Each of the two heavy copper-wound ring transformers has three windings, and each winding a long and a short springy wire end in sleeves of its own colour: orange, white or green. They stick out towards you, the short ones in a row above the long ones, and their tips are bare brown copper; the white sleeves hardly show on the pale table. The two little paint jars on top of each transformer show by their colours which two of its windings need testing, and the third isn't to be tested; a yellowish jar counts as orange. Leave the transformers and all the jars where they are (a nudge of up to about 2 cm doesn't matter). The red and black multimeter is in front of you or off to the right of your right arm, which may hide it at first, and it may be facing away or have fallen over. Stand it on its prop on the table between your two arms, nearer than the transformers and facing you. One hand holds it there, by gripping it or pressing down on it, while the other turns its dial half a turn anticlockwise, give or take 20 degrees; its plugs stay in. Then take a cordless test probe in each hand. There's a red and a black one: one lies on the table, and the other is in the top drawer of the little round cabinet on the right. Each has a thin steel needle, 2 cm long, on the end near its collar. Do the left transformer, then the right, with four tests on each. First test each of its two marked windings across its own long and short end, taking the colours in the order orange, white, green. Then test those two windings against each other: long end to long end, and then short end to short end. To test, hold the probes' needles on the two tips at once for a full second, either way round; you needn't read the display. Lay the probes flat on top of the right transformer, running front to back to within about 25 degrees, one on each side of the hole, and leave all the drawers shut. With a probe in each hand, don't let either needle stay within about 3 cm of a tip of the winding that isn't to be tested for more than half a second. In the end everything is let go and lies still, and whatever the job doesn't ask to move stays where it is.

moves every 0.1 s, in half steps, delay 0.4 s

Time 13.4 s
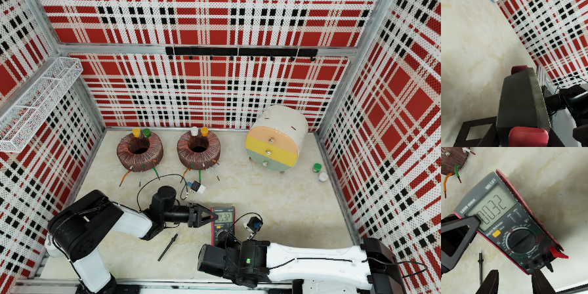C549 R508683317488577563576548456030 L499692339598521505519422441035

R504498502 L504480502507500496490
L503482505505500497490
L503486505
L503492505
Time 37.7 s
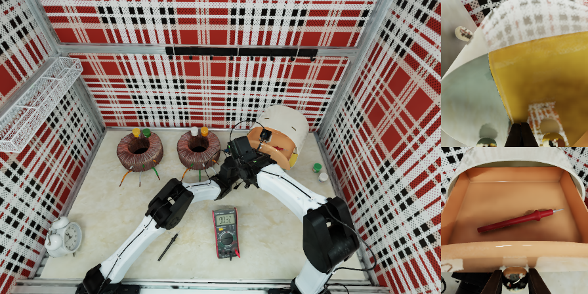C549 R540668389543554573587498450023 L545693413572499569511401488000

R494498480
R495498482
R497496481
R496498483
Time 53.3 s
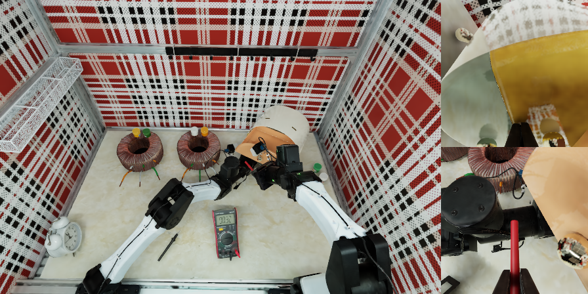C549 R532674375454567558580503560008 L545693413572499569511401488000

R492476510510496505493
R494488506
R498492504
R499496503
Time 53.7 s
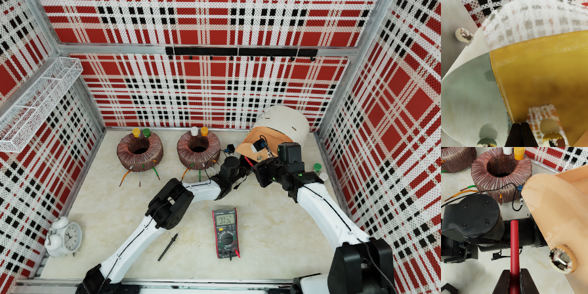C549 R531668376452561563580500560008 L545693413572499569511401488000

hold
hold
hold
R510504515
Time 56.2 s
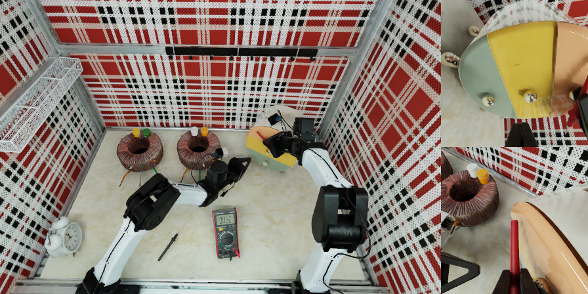C549 R545668407449556565578499562008 L531686399572507569519403489000

R511522498493502497493 L441512441506512539500
R509518499495502496493 L439512439507512541500
R507512500 L437520436507512541500
R503508498 L436526434505512542500
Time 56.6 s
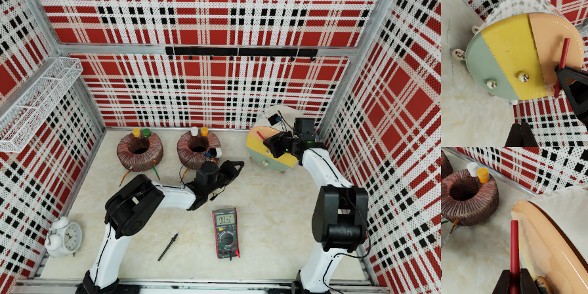C549 R545669407449556565578499563008 L523682390574514565532407483000

R501502497 L433530433504512540500
R500498496 L431532433504512540500
R497498492 L430534431504512540500
R496496491 L430536431504512540500
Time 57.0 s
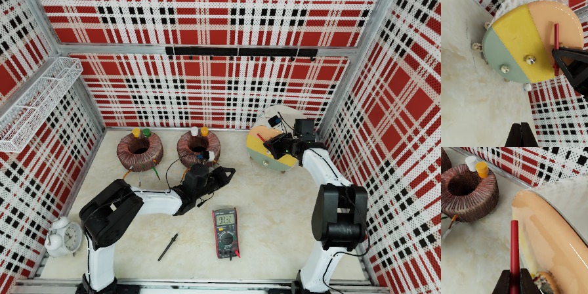C549 R546671407449558563578500563008 L514681380574524562547414478000

R494496487 L430538431503512541500
R494496487 L450536451502510532500
R493494485 L449540450500508533500
R490490485 L443544444500508533500
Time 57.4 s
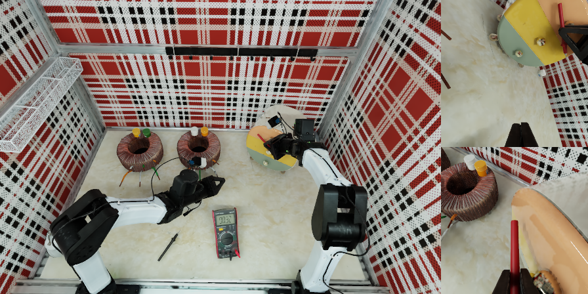C549 R546671407449559563578500562008 L504683369572535560559424472000

R489488483 L430550431500508538500
R491488482 L446538449501506531500
R491484482 L445538452502506532500
R489478483 L443546444501506535500
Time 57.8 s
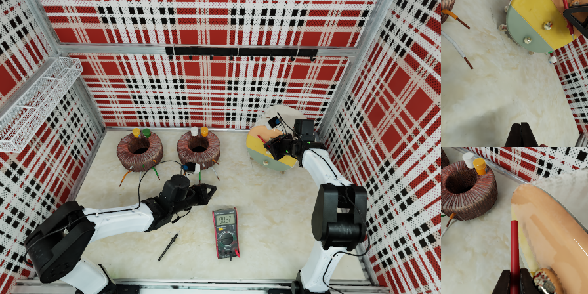C549 R546672407450559563578500562008 L496684361570543557567434467000

R486476483 L430552428500508540500
R486476483 L444544446500506533500
R485478481 L443544449500506533500
R484478482 L437554446499506536500
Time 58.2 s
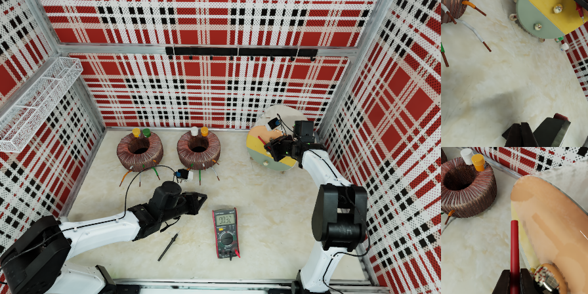C549 R547673406451560563579500561008 L488686354566549556573443464000

R483478480 L427560430500506540500
R482478483 L440548448498504534500
R481478481 L440550448498504534500
R478478481 L434556445499504539500
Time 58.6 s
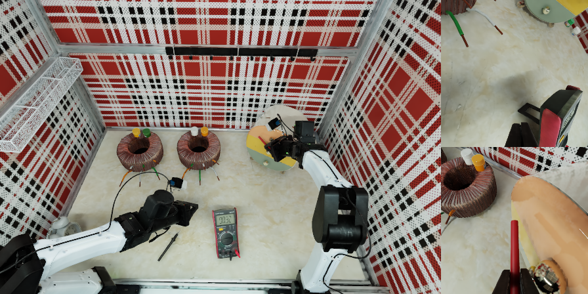C549 R547673405451560563579500561008 L480688345562555555578453460000

R477478479 L422562431499506543500
R479478482 L436552448499504536500
R481478481 L431554452498502537500
R481478481 L426560448498502542500
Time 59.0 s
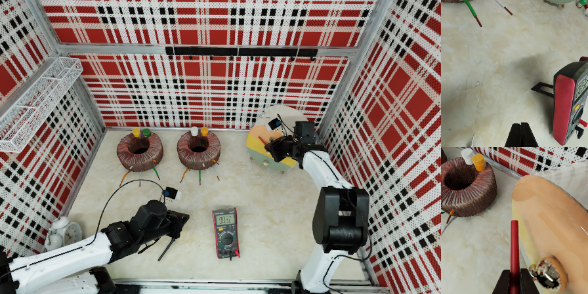C549 R547672404452560563579499561008 L473691337557561555582463456000

R480478480 L421562439499504543500
R479478482 L431554452499502539500
R479478482 L432552461498500537500
R479480482 L436550467498498534500
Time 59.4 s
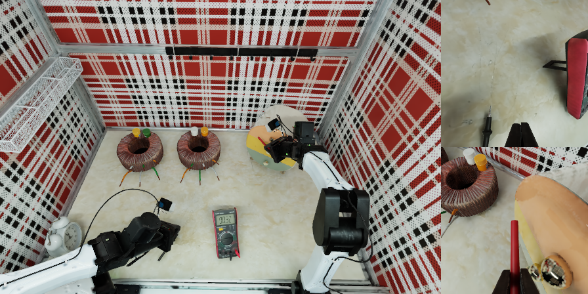C549 R546672403452560563579499561008 L466695329552566554584474452000

R479482482 L441550467500498533500
R482480483 L444548472499498532500
R482480483 L448540479498496527500
R483480485 L453532485498492523500
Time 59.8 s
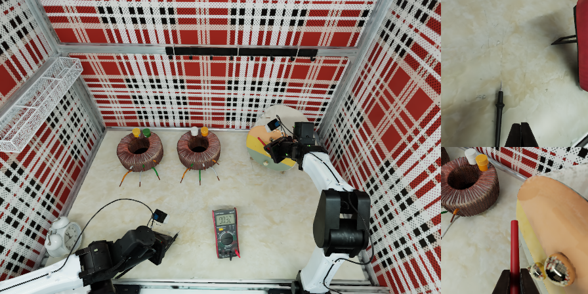C549 R546672403452560563579499561008 L459697321547570554584484448000

R481480486 L458532487499494520500
R481480486 L460532485499494520500
R481480486 L461530487500494519500
R484480489 L462530489500494519500
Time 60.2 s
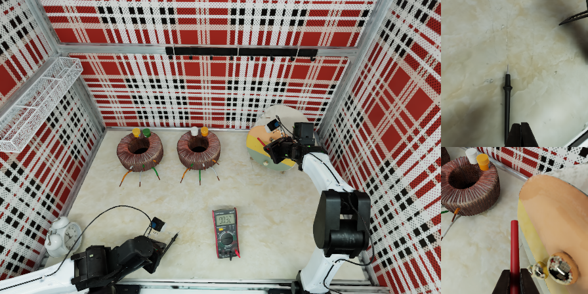C549 R546672402452560563579499561008 L455700317542573553583492445000

R492486495 L465526494499494517500
R497494499 L468524499500492514500
L474522500499494513500
L477520501500494512500
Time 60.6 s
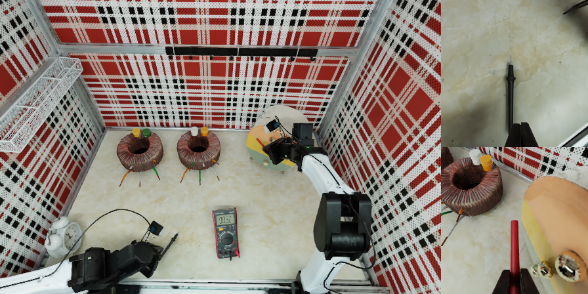C549 R544670401451560563579499562008 L453702314540575553583495444000

L477520501500494512500
L477520501500494512500
L480516499499496510500
L487510499500498507500
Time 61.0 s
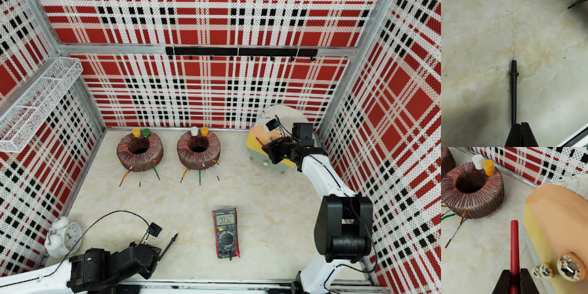C549 R543669400451559564579499561008 L451703314538576553584497445000

L493506500
L497504499
hold
hold
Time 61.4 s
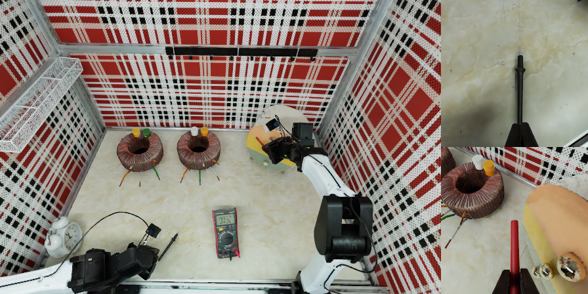C549 R543669400451559564579499561008 L449704314534577554585500447000

hold
hold
R490504480498506501493 L503498501500500500530
R481506460497514502493 L501498502500500500530
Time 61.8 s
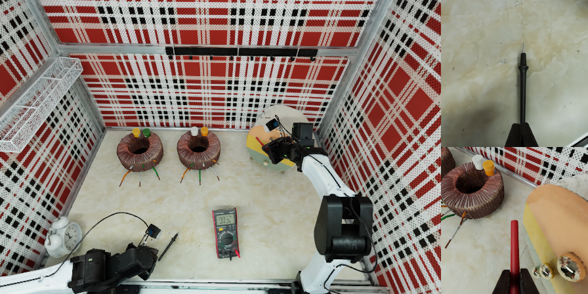C549 R543669400451559564579499561008 L448705314533577554585501447000

R482508450495530503493 L501498502499500498520
R491496456498544504493 L503496501
R507496470499556503493 L504496500
R518504476499562503493 L504496500
R528512480497566502493 L504496500
R534516483497566502493 L504496500
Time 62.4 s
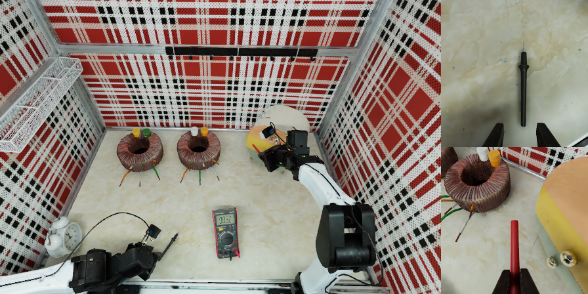C549 R539672392454561564582502557008 L448705314532578554585502447029

R540516484498568504493 L504498500
R544516484498568504493
R547520484498570504493
R550520485498568504493
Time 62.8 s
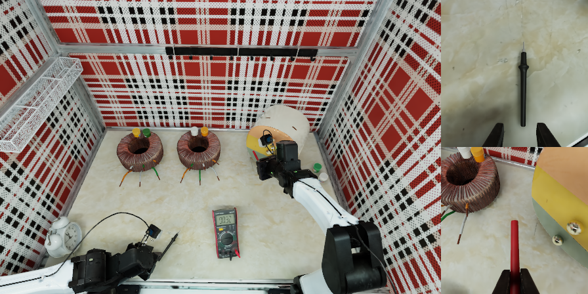C549 R538675385470563571593504536008 L448705314532578554585502447029

R553524483498568501493
R555528482498568501493
R556532480496568500493
R560540478493568500493
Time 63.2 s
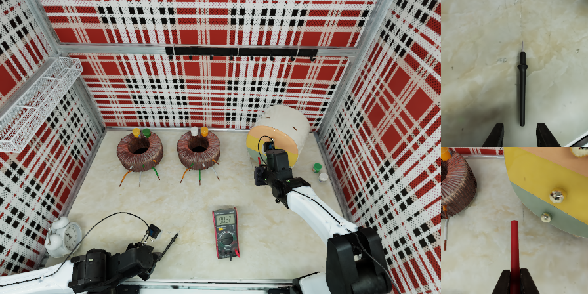C549 R540679381489566574599506509008 L448705314533578554585501447029

R561548477490568499493
R560554476489568498493
R560550476489568498493
R560544478492568498493
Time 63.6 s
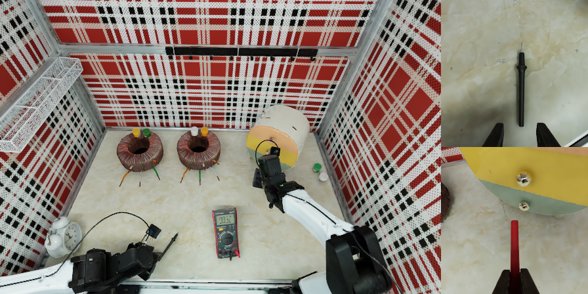C549 R544683378509567574598508481008 L449705314533578554585501447029

R557536482493568497493
R556534483495566496493
R555534482494566494493 L506510506
R555536479494564494493 L511522514
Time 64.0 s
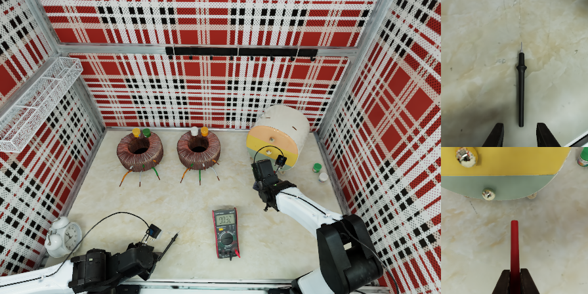C549 R550692375528572563588507453008 L449705314533578554585501447029

R554536477491564494493 L517532520
R556534476491564494493 L519542519
R553534475490564492493 L525538517
R557534473489566490493 L528534518501506497500
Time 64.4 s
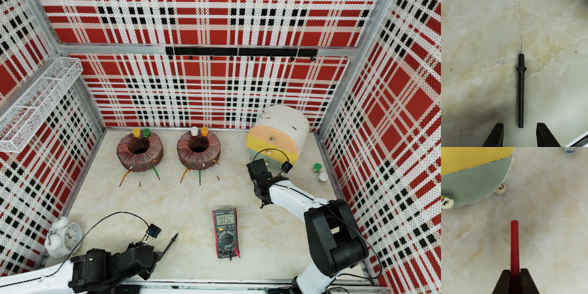C549 R555698373542575550571507430008 L449705314534577554585500447029

R553532471486564490493 L526526519502506496500
R550530468486564490493 L522524516502506496500
R546528464486560490493 L521520515502504496500
R539528461484556489493 L519522514
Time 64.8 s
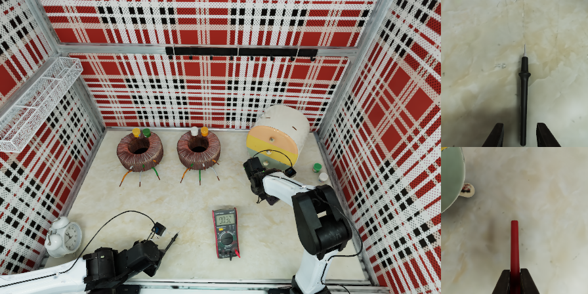C549 R559705372552579534548506413008 L451711318531579554585502448029

R533528462484540489493 L515522512
R528526466485526491493 L514520510
R524520468486514490493 L512516507
R523512473486510490493 L508510505
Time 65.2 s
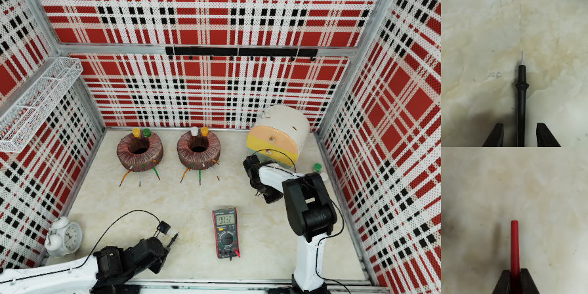C549 R562711372558580517521505402008 L454715320531578554585502447029

R524516475486506490493 L505512504
R524520475485504488493 L502516503
R524524478486504490493 L501520502
R524526475485504488493 L501520502
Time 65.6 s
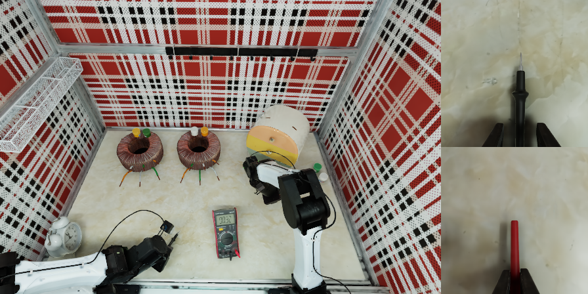C549 R563714371559580509509504401008 L455718322531579553585502447029

R524522475485504488493 L502516499
R524514475486504490493 L499512498
R525510477486502490493 L498508497
R524508475486502490493 L497510495
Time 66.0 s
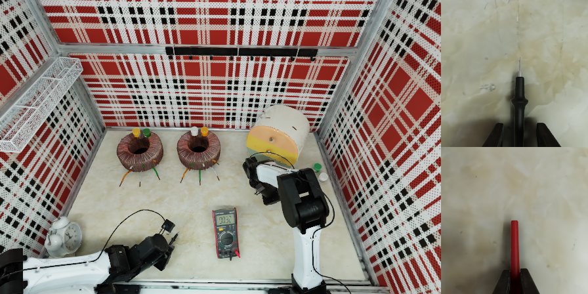C549 R563716371559580508509504400008 L456719323532578554585502447029

R524508475485502488493 L496510493
R524506475485502488493 L494512494
R523504476486502490493 L494510494
R519502481489502490493 L497508495
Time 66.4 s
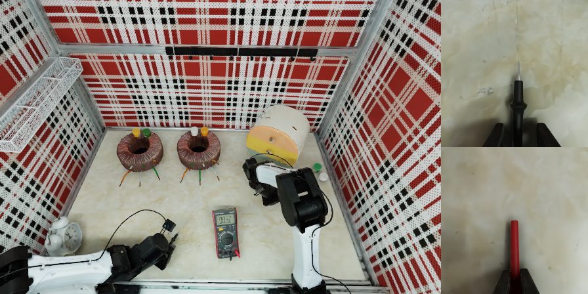C549 R563717371559580508508504400008 L457719324532578554585502447029

R513502487491500494493 L497506495
R507502493495500496493 L497506495
R502502496 L495506496
L495506496
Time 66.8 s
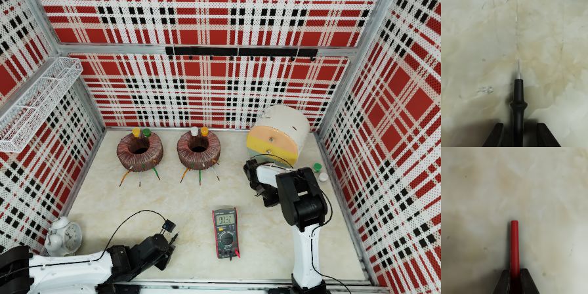C549 R565718369561579505507501400008 L456720324533578554585502447029

L495506496
L495506496
L495506496
L495506496
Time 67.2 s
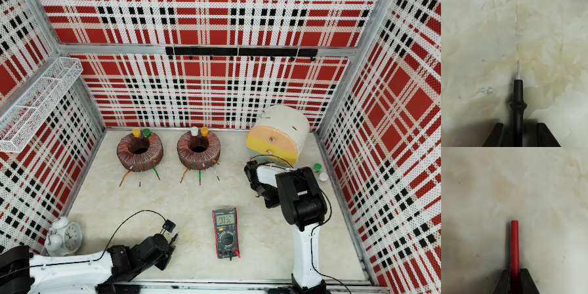C549 R566718368563578503507498400008 L457720324533578554585501447029

L495506496
R498502501500500500527 L495506496498500501471
R498502501500500500527 L495506496498500501471
R497502502501500502520 L495504496498500501488
R495502503 L495504496497502502493
R495502503 L495506496497502502493
R495502503 L497504495497502502493
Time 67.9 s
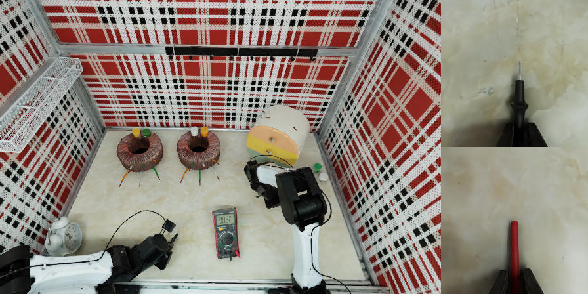C549 R566718367563577502507497400024 L456720324532577555585502447010

R495502503 L497504495
R495502503 L498504497
R495482503 L498502497
R495462503
R497442502501496502500 L498482497
R498420504501494502500 L499462498
R503416505504476500500 L480450517
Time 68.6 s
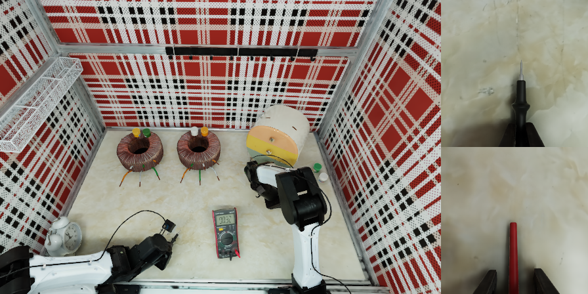C549 R566718367564577502507497400034 L456720324533577554585502447008

R507422507506460498500 L466442543503502501493
R512440504502448496500 L461432568508504497493
R514454510503442493500 L467426574511512495493
R513460520506440494500 L471424573511518495493
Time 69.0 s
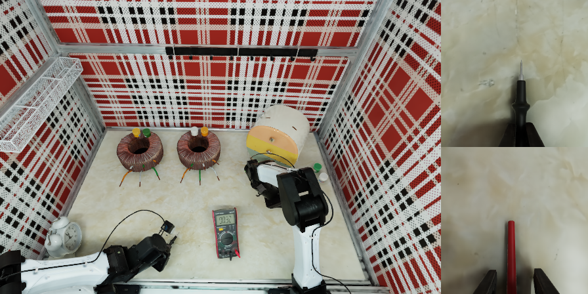C549 R566715367562579502508496400034 L454719322532580551584501445008

R513458525508438495500 L471422573514522496493
R508458528510454494500 L491430560517522494493
R503460531511454495500 L489432561518524495493
R502464529511452495500 L478432569519522497493
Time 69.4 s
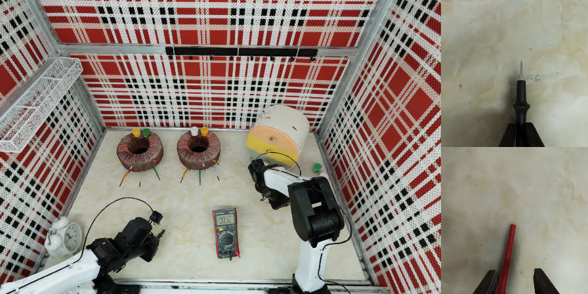C549 R567709365558580515529496404034 L443716328527584547587500450008

R504468521509460496500 L478434569519516497493
R505462526509458496500 L472430575523516499493
R502462529512454497500 L465432575522520500493
R503466524512460497500 L465434575523514499493
